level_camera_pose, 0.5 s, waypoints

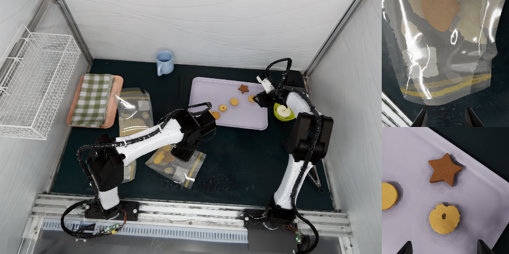R 343 892 635, -34 77 54, 85 1 53, 57. L -5 833 319, -2 100 0, 51 1 86, 33. Camera 961, 2 88 47, 100 -2 0
R586723409466577554585501553057 L499708330498600500551501586033

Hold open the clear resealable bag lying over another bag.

R586723409466577553585501553057 L497708332499600500553501585034
